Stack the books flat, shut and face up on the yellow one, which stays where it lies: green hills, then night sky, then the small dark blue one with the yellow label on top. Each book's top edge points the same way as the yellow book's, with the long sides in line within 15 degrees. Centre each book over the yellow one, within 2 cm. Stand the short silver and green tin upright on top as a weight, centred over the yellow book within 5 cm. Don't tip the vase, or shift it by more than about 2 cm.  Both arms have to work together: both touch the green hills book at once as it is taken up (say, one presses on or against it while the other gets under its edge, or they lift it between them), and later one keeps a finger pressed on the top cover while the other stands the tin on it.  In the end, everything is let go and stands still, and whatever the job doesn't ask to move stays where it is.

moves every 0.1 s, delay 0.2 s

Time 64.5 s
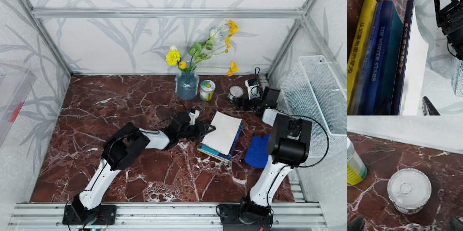C559 R584710406474554580595501531090 L545715360593531520532405501041

L489504494490500524513
L481504495494503521509
L472505496498505520500
L464504499501507519500
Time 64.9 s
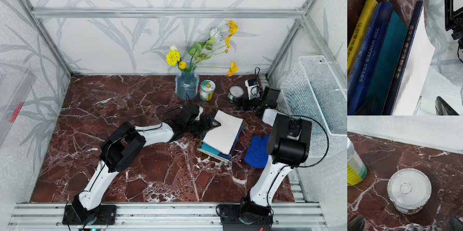C559 R584710406474554580595501531090 L547713361586548517547412508068

L458503503502508520500
L458492506502508516500
L461481505503507511500
L469465499504507505500
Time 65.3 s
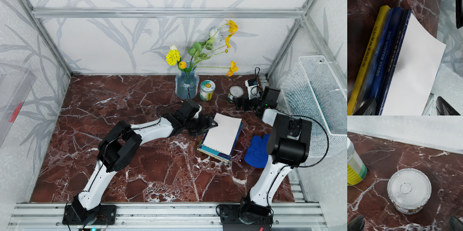C559 R584710406474554580595501531090 L541714363580559514559419503069

L475454496505507501500
L481456498504505500500
L484465501503501500500
L486481500
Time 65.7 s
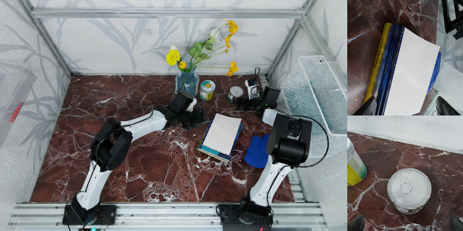C559 R584710406474554580595501531090 L535705366579560514561421495069

L487492497498500503500
L488496495498500503500
L488496496498500503500
L488495496498500503500
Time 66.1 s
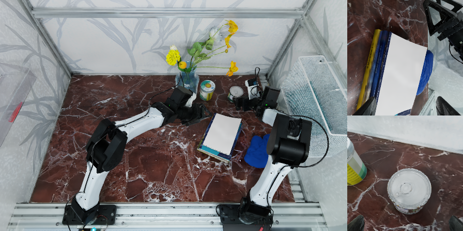C559 R584710406474554580595501531090 L534699367580558516560420493069

L488495496498500503500
L490495496498501503500
L492497496
L496502496
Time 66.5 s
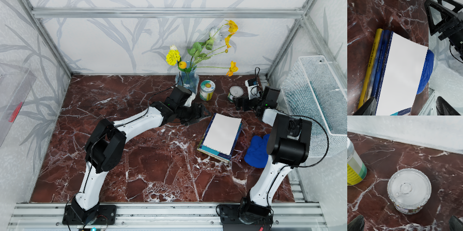C559 R584710406474554580595501531090 L532698367579559516560421493069

L499504497
L500503498
L501502499
hold
